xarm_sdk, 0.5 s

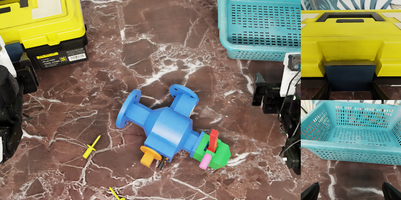R 402 -294 90, 91 -2 -42, -1 -100 3, 93. L 432 324 133, 91 22 -36, 23 -97 0, 60. Camera 7 -2 857, 41 1 -91, 0 -100 -1
right.set_servo_cartesian([401.7, -294.0, 89.9, 175.3, -65.1, 3.9])
right.set_gripper_position(850)
left.set_servo_cartesian([431.5, 323.8, 133.0, -179.7, -69.0, 13.1])
left.set_gripper_position(546)

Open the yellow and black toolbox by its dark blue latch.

left.set_servo_cartesian([421.0, 322.6, 150.4, -179.7, -46.9, 12.3])
left.set_gripper_position(511)
